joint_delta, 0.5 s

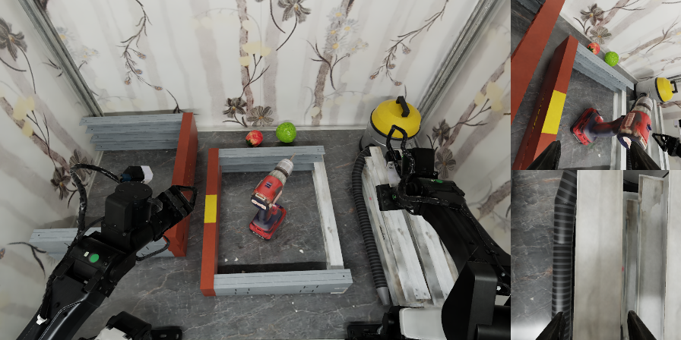R joints -8 80 56 -37 3 -13, 336 -357 134, 46 -11 -88, 4 -99 14, 53. L joints -24 49 49 -31 3 -55, 271 177 270, 76 -39 -52, 12 -70 70, 60. Camera -81 20 876, 57 -1 -82, -2 -100 -1

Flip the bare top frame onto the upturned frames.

R595366527323443435501 L670420467800653257525
